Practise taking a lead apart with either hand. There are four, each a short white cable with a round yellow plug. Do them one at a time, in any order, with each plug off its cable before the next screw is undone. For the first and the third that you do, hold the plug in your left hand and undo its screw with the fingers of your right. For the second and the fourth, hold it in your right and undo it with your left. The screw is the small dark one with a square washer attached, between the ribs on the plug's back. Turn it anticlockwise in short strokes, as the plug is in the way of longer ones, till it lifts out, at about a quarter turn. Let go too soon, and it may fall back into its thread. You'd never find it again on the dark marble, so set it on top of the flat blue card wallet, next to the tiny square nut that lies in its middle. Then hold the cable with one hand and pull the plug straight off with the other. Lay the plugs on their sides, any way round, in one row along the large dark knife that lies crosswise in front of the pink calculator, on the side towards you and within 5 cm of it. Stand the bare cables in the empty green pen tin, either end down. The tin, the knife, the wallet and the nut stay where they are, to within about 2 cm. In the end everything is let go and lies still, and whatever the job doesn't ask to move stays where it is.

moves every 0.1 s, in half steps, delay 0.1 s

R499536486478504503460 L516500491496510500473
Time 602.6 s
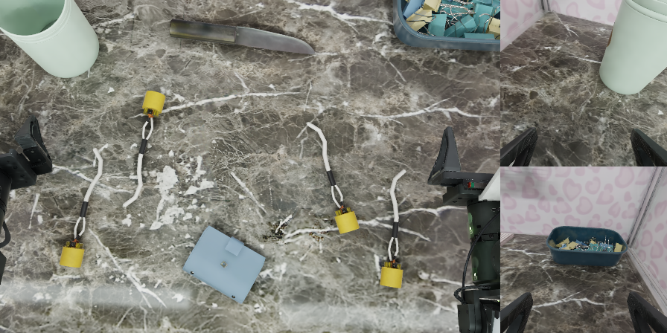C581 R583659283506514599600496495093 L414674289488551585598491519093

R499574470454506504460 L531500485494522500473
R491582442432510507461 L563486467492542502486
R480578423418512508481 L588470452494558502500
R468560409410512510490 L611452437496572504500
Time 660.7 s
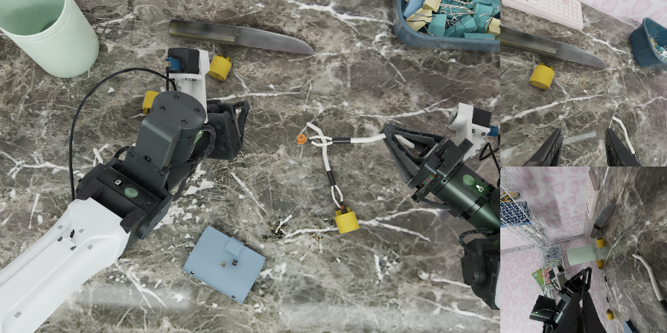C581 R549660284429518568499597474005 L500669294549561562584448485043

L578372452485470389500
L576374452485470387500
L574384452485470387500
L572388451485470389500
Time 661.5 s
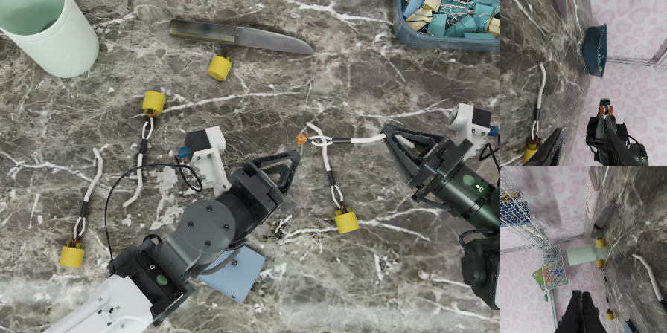C581 R549660284429518568499597474005 L520661272570531564520405525043

L514452499504490468500
L510448506509492476500
L506446508511494479500
L508448506511496481500
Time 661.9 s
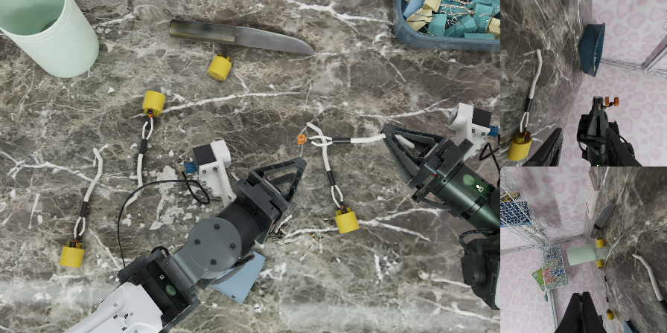C581 R549660284429518568499597474005 L521661271570527566509405529043

L508452504509498484500
L508454504509498486500
L508460502509498488500
L506466502508500492500
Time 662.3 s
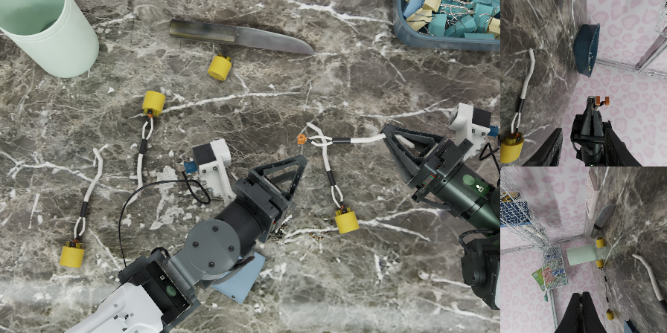C581 R549660284429518568499597474005 L522658271571523567505404527043

L504474502506500494500
L502480502
L500484502
L500486502
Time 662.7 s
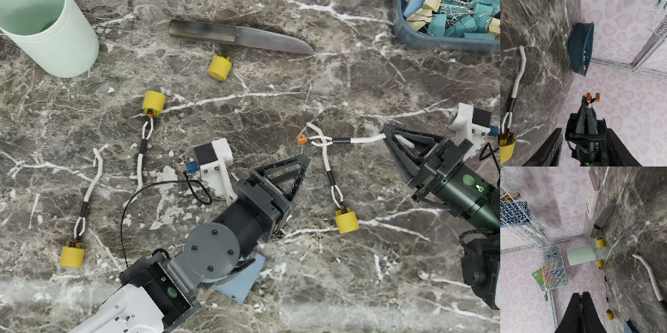C581 R549660284429518568499597474005 L522656271571520568503403526043

L500486502
L500488502
L500490502
L502494502
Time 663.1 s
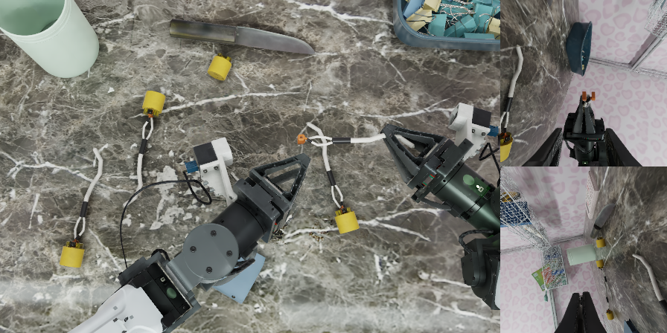C581 R549660284429518568499597474005 L522655271571519568502403525043

hold
hold
hold
L500504500
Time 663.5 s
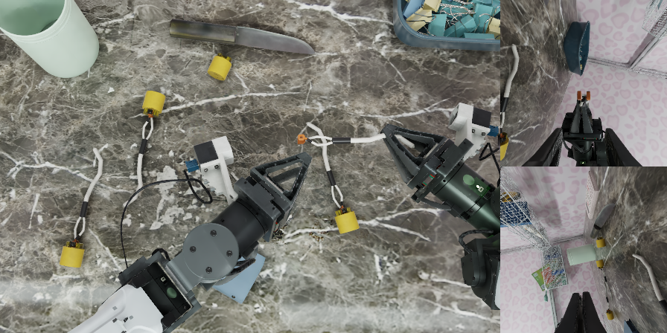C581 R549660284429518568499597474005 L522654271571518568501403524043

L498504500
L498504500
L500504500
L500504500
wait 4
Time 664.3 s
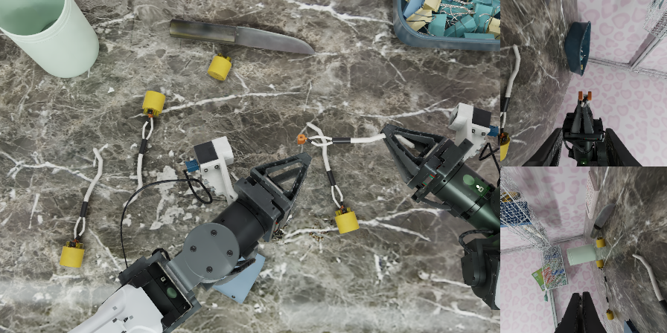C581 R549660284429518568499597474005 L522655271571519568502403525043

hold
L502502504
L504504508
L509508518
L515516525
L518528533
L515540531496500506500
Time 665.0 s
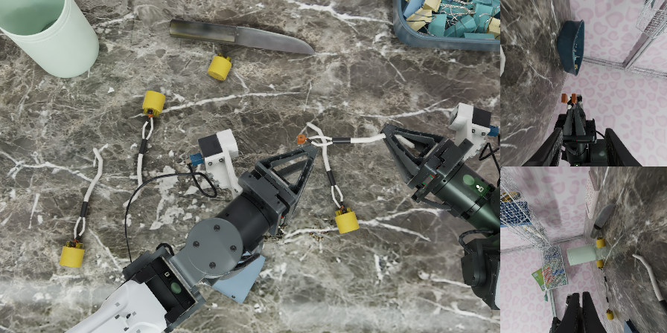C581 R549660284429518568499597474005 L524651274571515568499403523043

L511544524494502506500
L509540518496502506500
L509538518496502506500
L511536518496502506500
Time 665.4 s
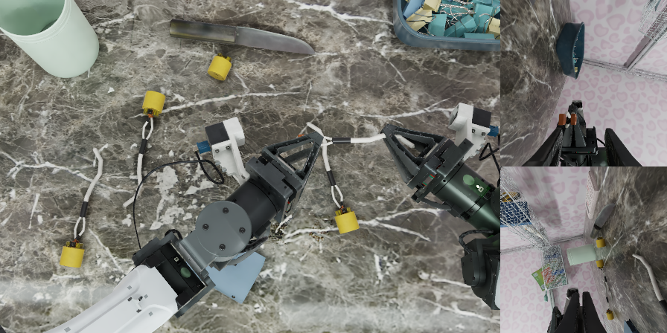C581 R549660284429518568499597474005 L526653278571516569499403523043

L511536518496502506500
L507536512496502506500
L504538510496502506500
L504540510496502506500
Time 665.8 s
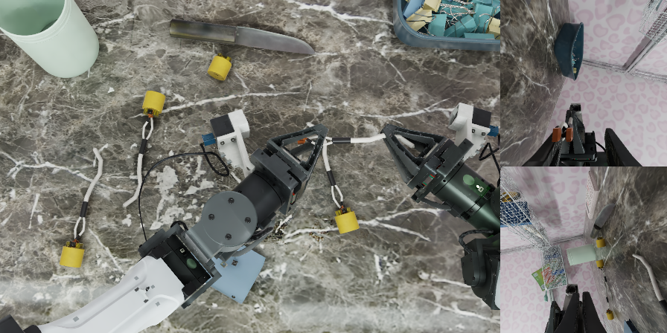C581 R549660284429518568499597474005 L528653280571515569499403523043

L504538510496502506500
L502536506496502506500
L500534502496502506500
L502534502496502506500
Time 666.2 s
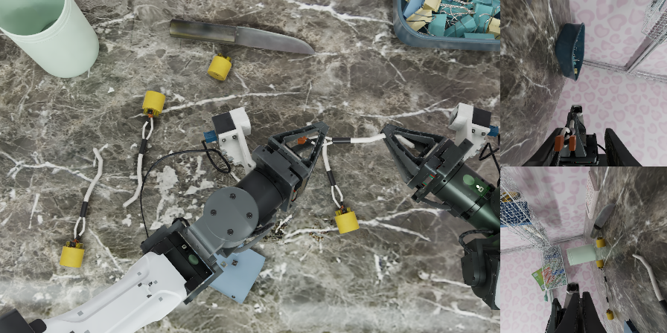C581 R549660284429518568499597474005 L528654281571515568499403523043

L500534502496500506500
L500534502496500506500
L500530502496500506500
L500518502
L500506500
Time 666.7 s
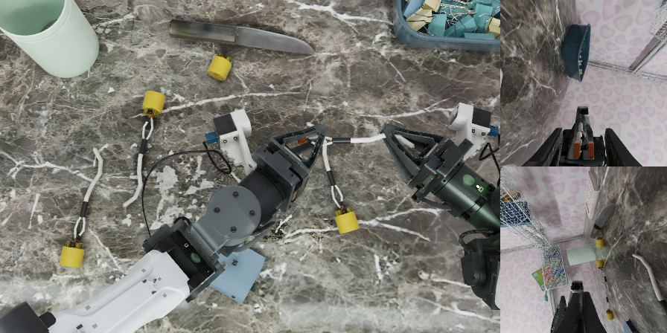C581 R549660284429518568499597474005 L528657281571518568501403525043

hold
hold
hold
L500500500500500500460
L500498500500500500460
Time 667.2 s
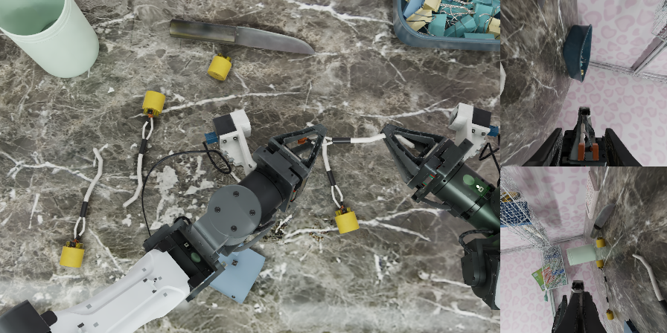C581 R549660284429518568499597474005 L528658281571519568502403525033

L500500500500500500478
L500500500500500500490
L500498500500500500490
L500498500500500500490
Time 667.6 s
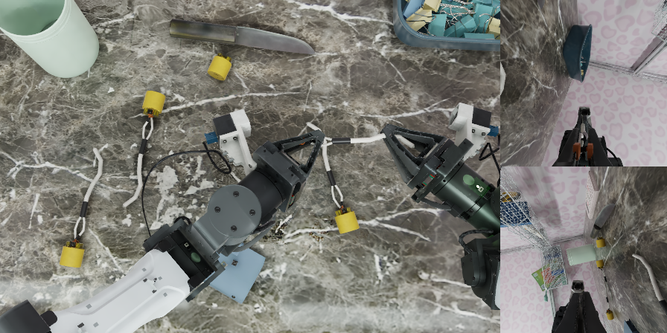C581 R550660284429518568499597474005 L528658281571519568502403525011

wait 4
R500500500500500500540
R500500500500500500540
R500500500500500500526
hold
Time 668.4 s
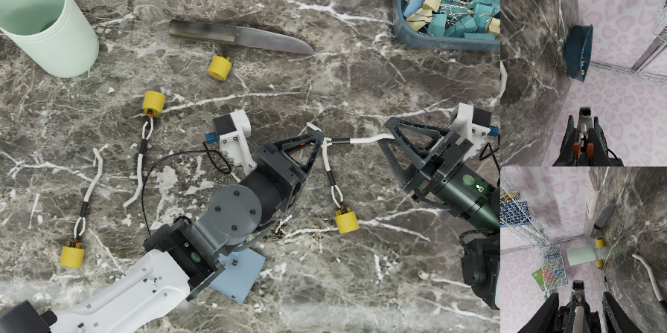C581 R550660284429518568499597474044 L528658281571519568502403525011

L500496500
hold
L490498498502502502490
L478502495502504506490
R505504486504496494500 L445500489503504516490
R511506471505490488500 L415498482503504528490
R512506453521482471500 L389476473506504540490
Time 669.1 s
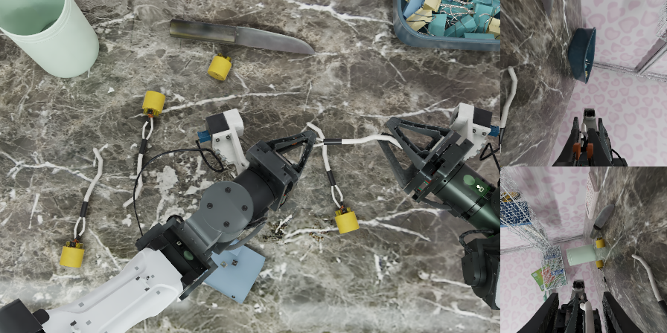C581 R550660284430518569501597475044 L524660281570523567507404525011

R507502438534474456500 L376460470510504548490
R493498432547464442500 L374456462513506555490
R485500437555460431500 L374468456511506564490
R477506441557458427500 L376480454507506570490
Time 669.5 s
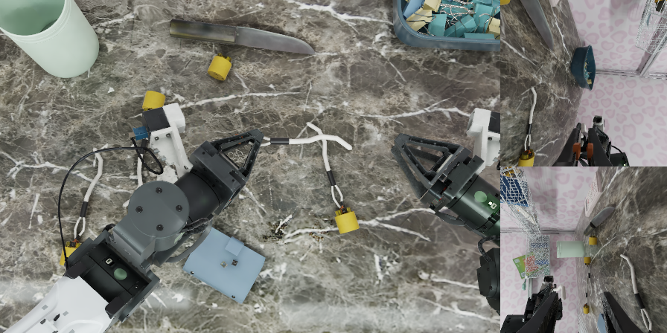C581 R553658278428522565523597493044 L505648279565529570525405517011

R475508447557458425500 L376488452505506574490
R474506455559456425500 L378488454506506576490
R472502461561456425500 L380478458508506576490
R470502465560458423500 L386460461512506576490
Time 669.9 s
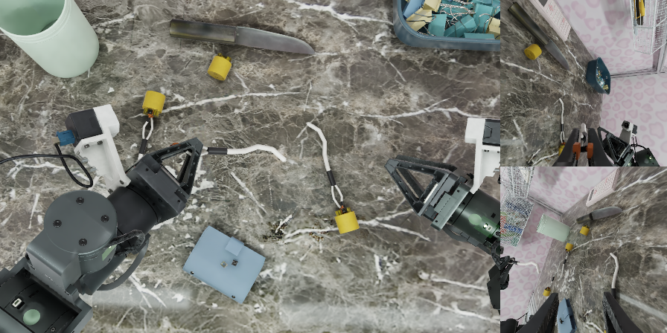C581 R550657272426530560554579527044 L486639274555542573552415509011

R472504467560460423500 L384452461516504575490
R473500471560460423500 L384450463516504575490
R473498473560462423500 L382450468516502575490
R473496475555466431500 L385448475516504575490
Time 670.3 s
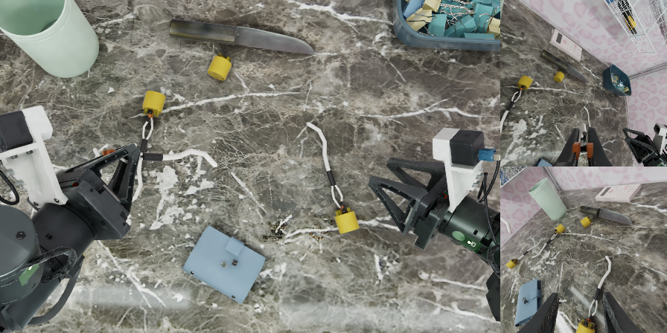C581 R545656268427540556568542560044 L470626271542548577576435499011

R473494477549470440500 L387446477516504575490
R479494483534478458500 L387442487515504573490
R483492487523484473500 L390436493515506571490
R492494492511492485500 L392434513515504567490
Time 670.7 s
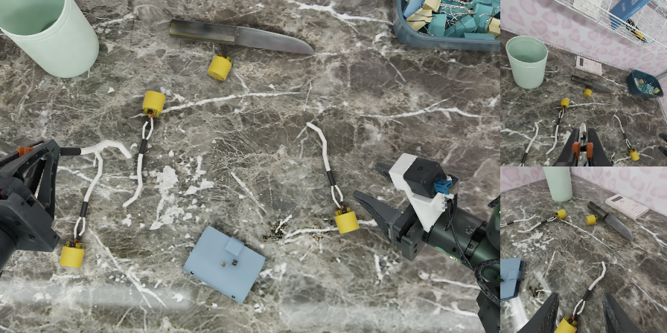C581 R541655265430547555565507576044 L452614270525550583593463494011

R496494494506496492500 L397432529515504563490
R496494494 L417448564509504554490
R496492494 L432460589504504544490
R494490494 L463482614497504528490
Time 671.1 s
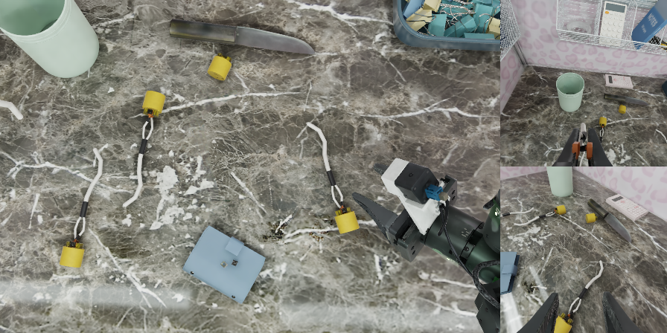C581 R541655265432548555563501577044 L434601278508547588600492495011

R494490494 L486494625495504514490
R494492496 L502512628492504506490
R498496498 L506524628492502502490
L504546618488502503490
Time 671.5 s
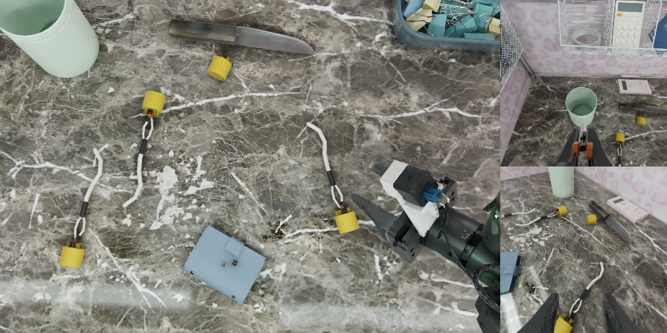C581 R540654264432548555563500578044 L431602299505553585600500494011

L503562612488500501490
L502584594486500501490
L502598584484500501490
L501602566484500501490
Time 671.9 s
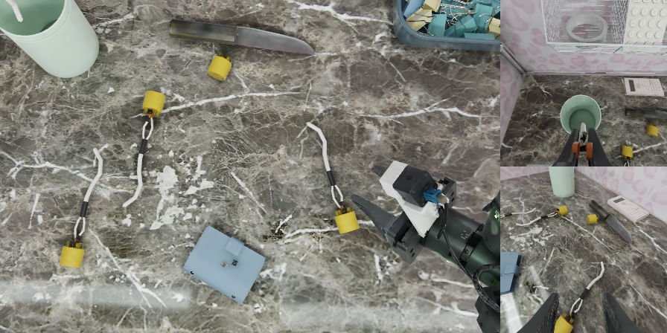C581 R540654264432548555563501578044 L432616316504561579600501494011

L501600556486500501490
L500578538490500498490
L499560526494500498490
L501538516496500498490
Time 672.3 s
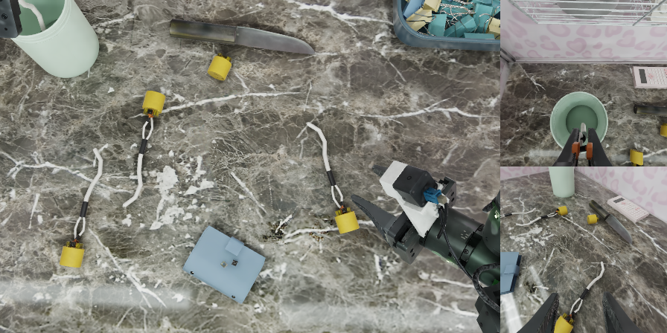C581 R540654264432548555563501578044 L432631323504569572600501493011

L500530510
L500526506
L500524506
L500524504
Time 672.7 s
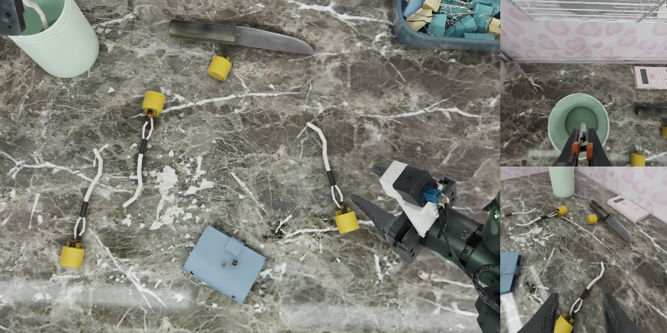C581 R540654264432548555563501578044 L432633324505569572600500493011

L500526502
L500526502
L500526502
L500522502
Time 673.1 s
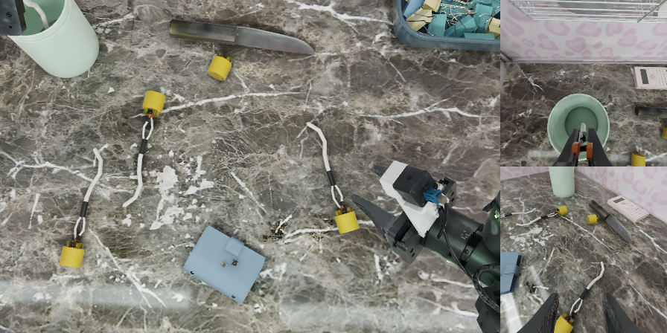C581 R540654264432548555563501578044 L432634324505569572600500493011

L500514502
L498506502
L498500500
L500498500
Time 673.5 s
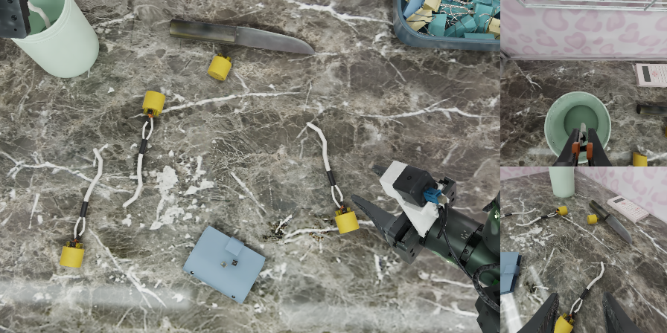C581 R540654264432548555563501578044 L432636325505570571600500493011

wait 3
L500504502498500500490
L500510504496498500490
L498528508492498500490
L495540514490498500490
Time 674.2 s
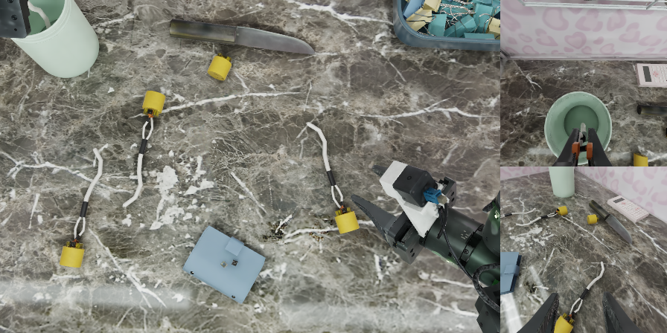C581 R540654264432548555563501578044 L432637325505571571600500493011

L493546516488498501490
L491544518488498501490
L493520514492498500490
L493516512492498500490
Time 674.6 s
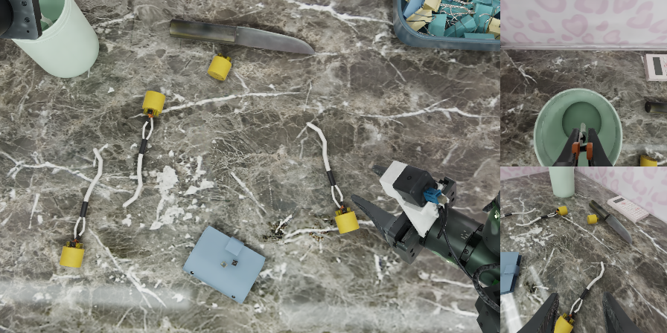C581 R540654264432548555563501578044 L431647327504575565600500494011

L494512508494498500490
L494516508494498500490
L494516504492498500490
L494514506494498502490
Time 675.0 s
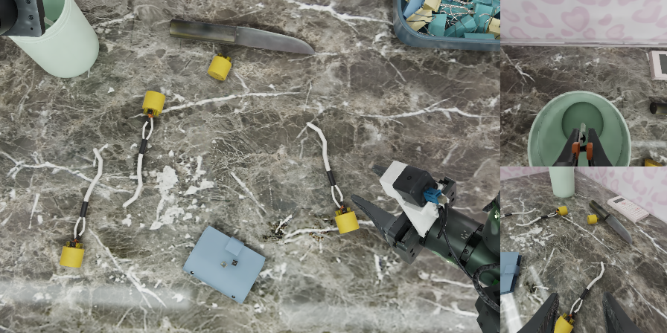C581 R540654264432548555563501578044 L431651329504577563600500494011

L494508506494498502490
L494506506
L494508506494498500490
L494506502
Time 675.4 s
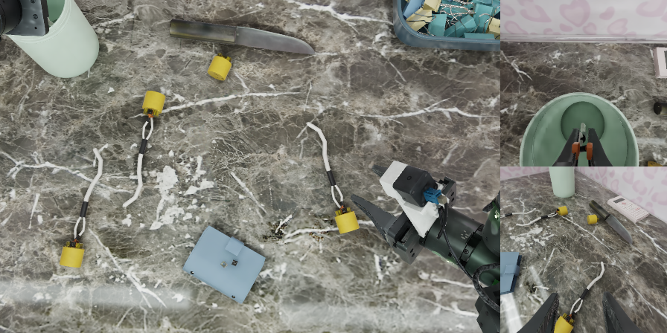C581 R540654264431548555563501578044 L431654330504579561600500494011

L492504502
L494502500
L496498502
L496496502
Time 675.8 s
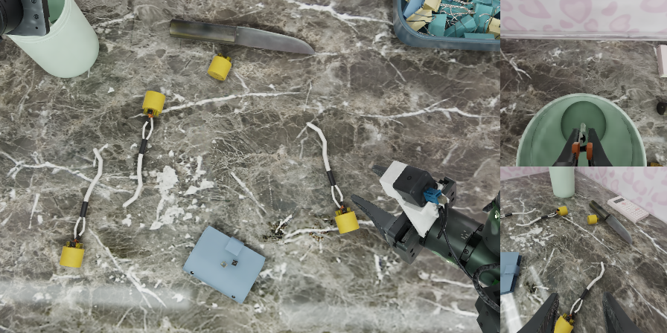C581 R540654264431548555563501578044 L430655330503580560600500495011

L496496502
L496494500
L496492500
L496494500
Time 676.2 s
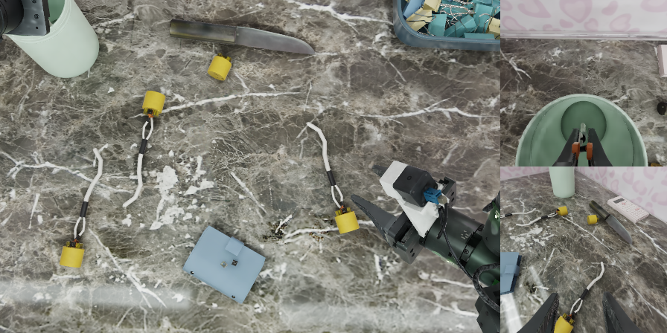C581 R540654264431548555563501578044 L430655330503580560600500495011

hold
hold
L500504498
hold
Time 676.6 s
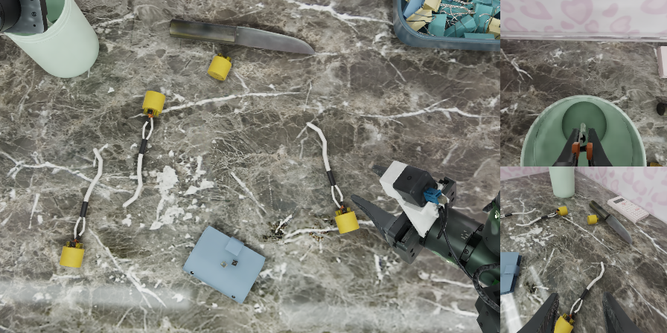C581 R540654264431548555563501578044 L430655330503580560600500495011

hold
hold
hold
L500498502500500500534
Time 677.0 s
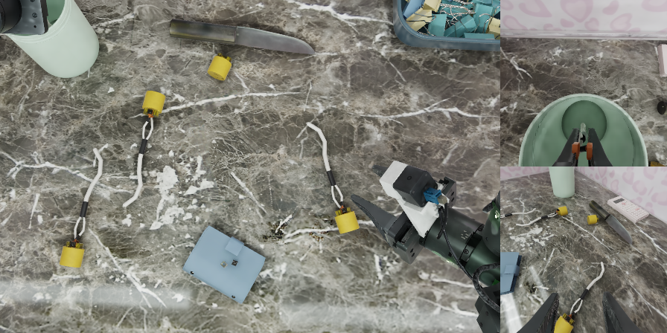C581 R540654264431548555563501578044 L430655330503580559600500495011

L502498502500500500534
L502498500500500500525
L500502498
L502504498
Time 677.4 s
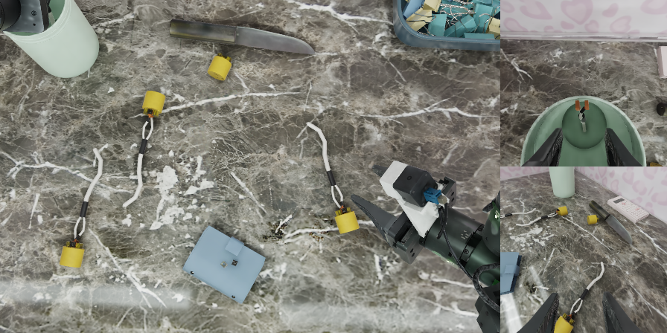C581 R540654264431548555563501578044 L430654331503580560600500495043

L502504498
L501494486496500500500
L501486476492500500500
L500450460494500500500
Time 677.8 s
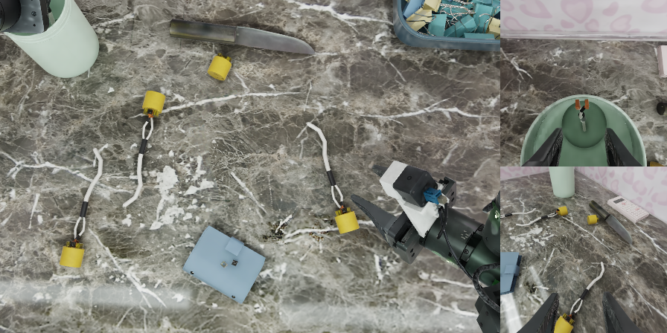C581 R540654264431548555563501578044 L430655330503581559600500495043

L500410448
L499378434508500500500
L496352420520500499500
L510388413524500499500
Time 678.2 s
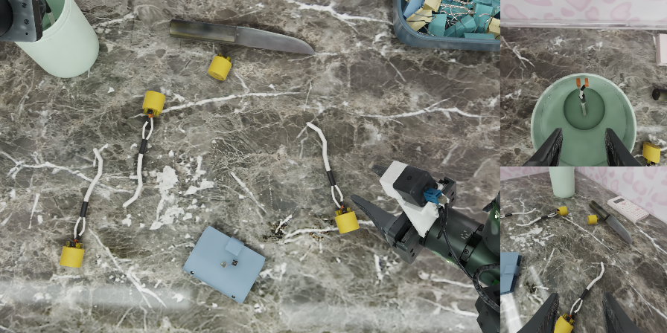C581 R540654264431548555563501578044 L429648323503583555600500495043

L526448409522502499500
L525494435514502499500
L538522456514504499500
L543524470518506499500
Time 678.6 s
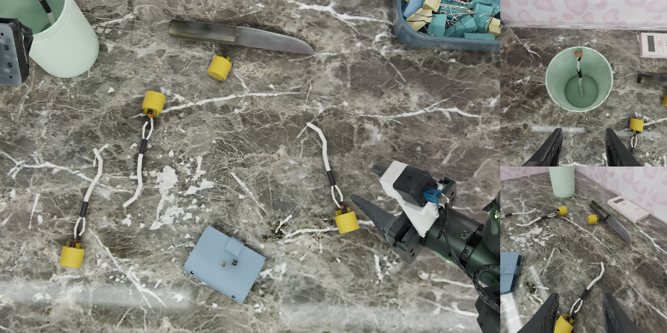C581 R540654264431548555563501578044 L431642309504580560600499495043

L544522464520506499500
L549512468522506499500
L549506474526504499500
L547510476526504499500
